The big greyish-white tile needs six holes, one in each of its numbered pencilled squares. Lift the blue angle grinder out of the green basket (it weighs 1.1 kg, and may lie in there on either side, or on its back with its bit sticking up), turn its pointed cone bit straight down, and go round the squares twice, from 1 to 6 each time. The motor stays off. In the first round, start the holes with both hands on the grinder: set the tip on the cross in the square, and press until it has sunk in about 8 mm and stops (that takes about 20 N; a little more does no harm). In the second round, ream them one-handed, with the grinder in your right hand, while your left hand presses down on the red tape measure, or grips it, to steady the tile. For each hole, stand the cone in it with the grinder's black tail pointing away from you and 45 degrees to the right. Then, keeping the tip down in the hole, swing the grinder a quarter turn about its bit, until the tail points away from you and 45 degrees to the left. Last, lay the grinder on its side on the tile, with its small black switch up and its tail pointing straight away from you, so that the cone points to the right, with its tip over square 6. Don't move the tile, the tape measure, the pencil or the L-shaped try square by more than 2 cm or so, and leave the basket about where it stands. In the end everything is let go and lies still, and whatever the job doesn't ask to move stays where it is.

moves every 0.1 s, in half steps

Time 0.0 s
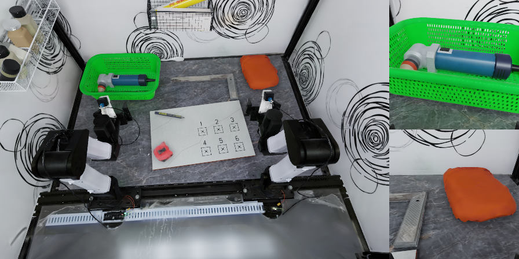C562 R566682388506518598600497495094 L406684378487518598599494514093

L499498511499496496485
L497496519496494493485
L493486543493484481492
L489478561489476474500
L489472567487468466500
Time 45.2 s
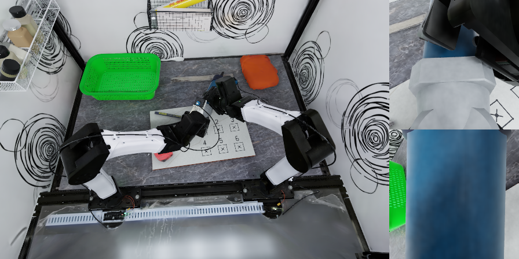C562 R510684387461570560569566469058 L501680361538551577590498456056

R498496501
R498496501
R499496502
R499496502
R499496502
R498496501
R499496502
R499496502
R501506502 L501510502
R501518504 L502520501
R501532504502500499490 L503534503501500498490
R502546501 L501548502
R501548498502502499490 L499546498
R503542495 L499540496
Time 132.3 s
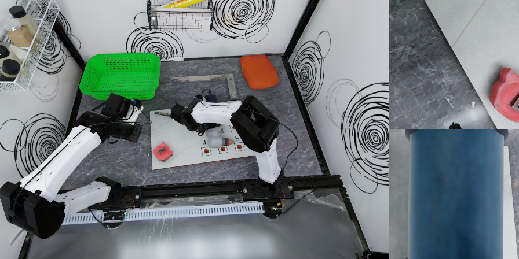C562 R518700369552570549580440500058 L437679342516592536594497465000

R549478483492498469490
R541484483491498473490
R535488483490498478490
R529492484491500482490
R523494486492500486490
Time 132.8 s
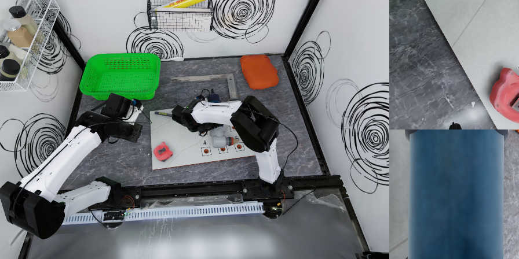C562 R522698368558566549575433501058 L437679342516592536594497465000

R518496489493500489490
R511498493496500493490
R507498496
hold
hold
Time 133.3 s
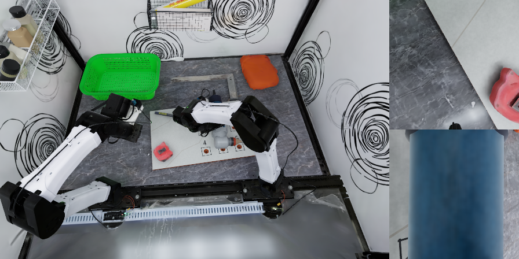C562 R524697367560565547572431503058 L437679342516592536594497465000

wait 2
R500512500
R500522500
R500532500
R498540501
R499534498
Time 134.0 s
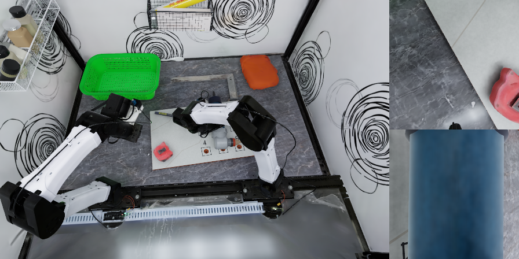C562 R524700367561564547571430503058 L437679342516592536594497465000

R501532498
R501530498
R499526498
R501528496
R500528494499500502490
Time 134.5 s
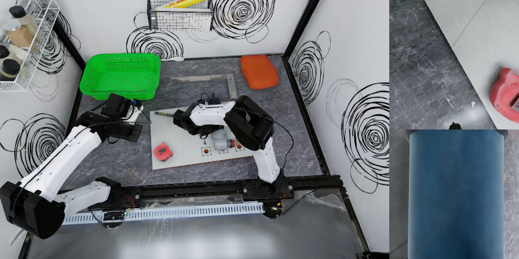C562 R523704367560564547571430503058 L437679342516592536594497465000

R502530491497500505490
R500526492
R499524490495500505490
R499522490495500503490
R499522490495500503490
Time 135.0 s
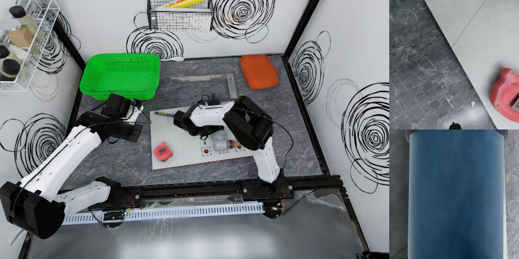C562 R523705367560564548572431503058 L437679342516592536594497465000

R501522489495500503490
R501520487495500503490
R501518489495500503490
R499518490495500503490
R499518490495502503490
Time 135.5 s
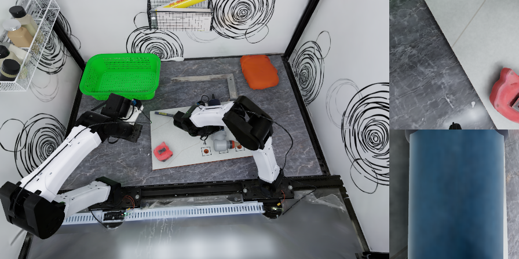C562 R523706367560564548572430503058 L437679342516592536594497465000

R499516490493502504490
R499516490493502504490
R499516490493502504490
R501516489493502504490
R499516490493502504490
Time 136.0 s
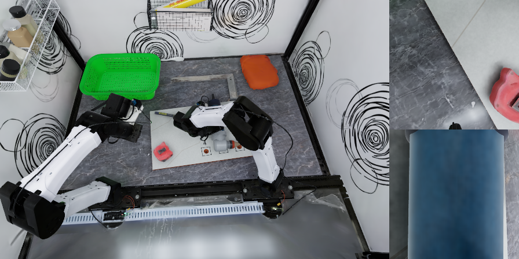C562 R523706367560563549571430503058 L437679342516592536594497465000

R499516490493502504490
R499516490493502504490
R499516490493502504490
R499514490493502504490
R499514490492502502490
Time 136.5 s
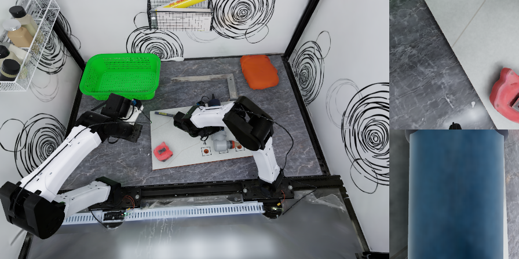C562 R523706367560563549572430503058 L437679342516592536594497465000

R499514490492502502490
R501506496496500501490
R502498501500500500490
R504494501500500500514
R508490500500500500508
R508490500500500500516
R504494501499500502508
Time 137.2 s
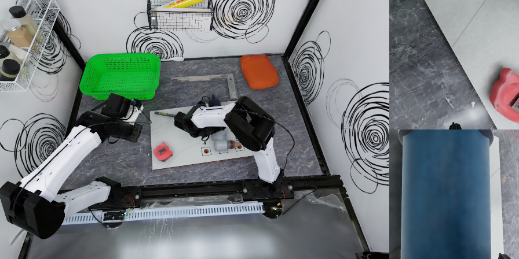C562 R525704367560562550571429503071 L437679342516592536594497465000

R504496501499500502506
hold
R494494500
R489490499
R479476497
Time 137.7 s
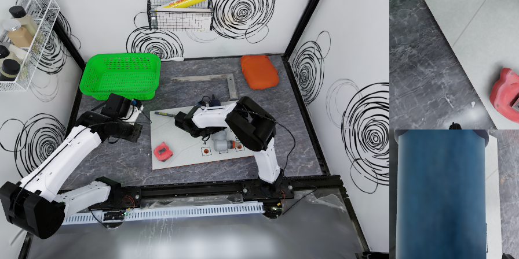C562 R525704367560563550571430503075 L437679342516592536594497465000

R468462498
R460438496
R458418490
R463406479506502498519
R471400468506502498519
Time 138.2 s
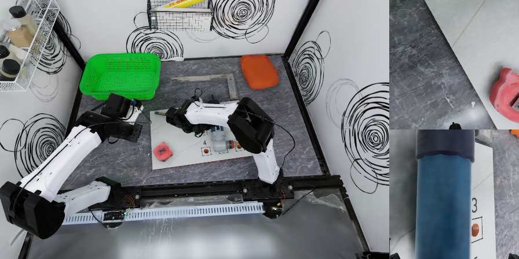C562 R516693365557565550573432504089 L437679342516592536594497465000

R485404465504504499509
R491404467504504501500
R499424480506504500500
R503442489507504502500
R503460497507504502500
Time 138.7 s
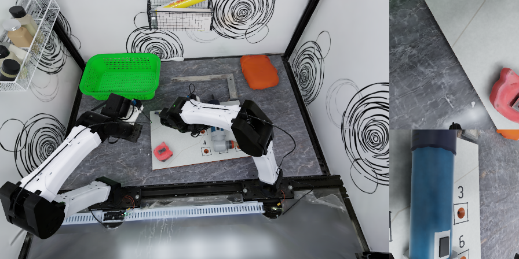C562 R514684360559565548572431505093 L437679342516592536594497465000

R501466502507502504500
R495468505510502506500
R493468506510502506500
R495472505510502506500
R497478505507500504500
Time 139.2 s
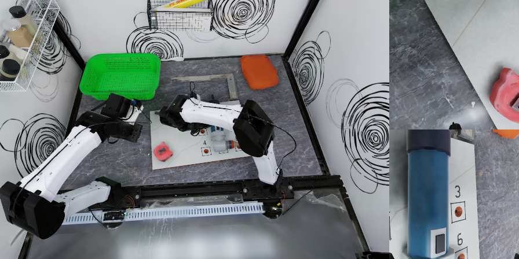C562 R514681360559565548573432502093 L437679342516592536594497465000

R499488504
R499494504
R499500504
hold
hold
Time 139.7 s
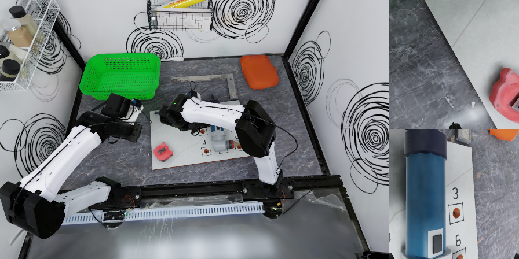C562 R514680360558564550574432501093 L437679342516592536594497465000

hold
hold
hold
L500500500500500500540
L500500500500500500540
L500500500500500500540
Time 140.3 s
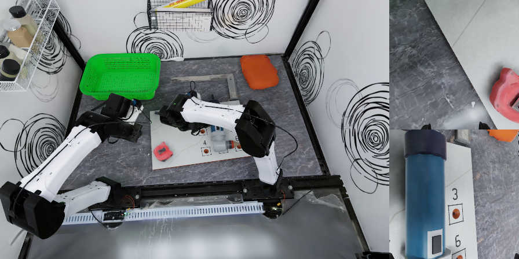C562 R514680360558564550573432501093 L437679342516592536594497465043

L500500500500500500540
L500500500500500500540
L500500500500500500528
L500500500500500500512
hold
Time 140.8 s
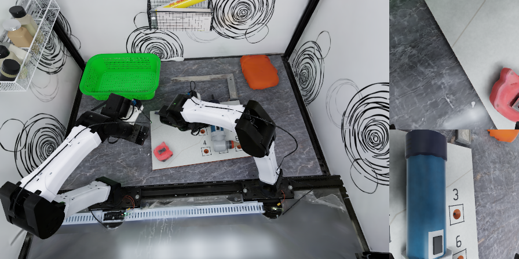C562 R514680361558564550574433501093 L437679342516592536594497465093

hold
hold
hold
hold
hold
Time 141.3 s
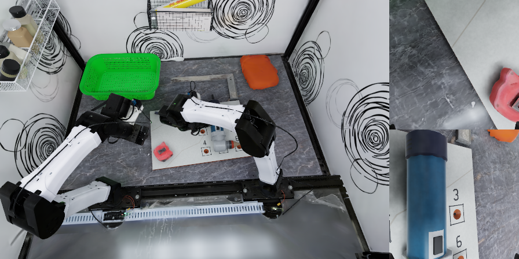C562 R514680361558564550574433501093 L437679342516592536594497465093

hold
hold
hold
hold
hold
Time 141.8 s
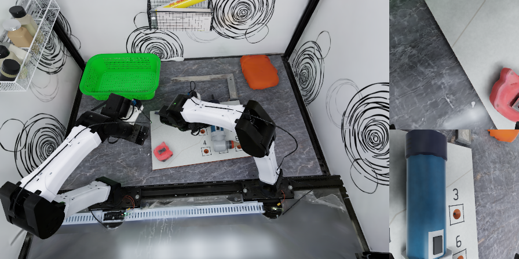C562 R514680360558564550574432501093 L437679342516592536594497465093

hold
hold
hold
hold
hold
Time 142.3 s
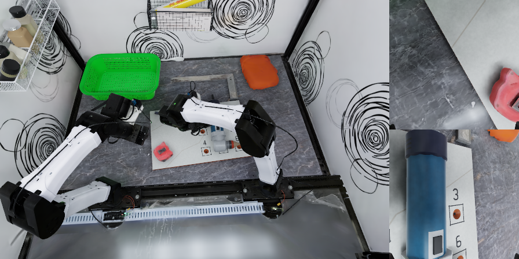C562 R514680360558564550574432501093 L437679342516592536594497465093

done
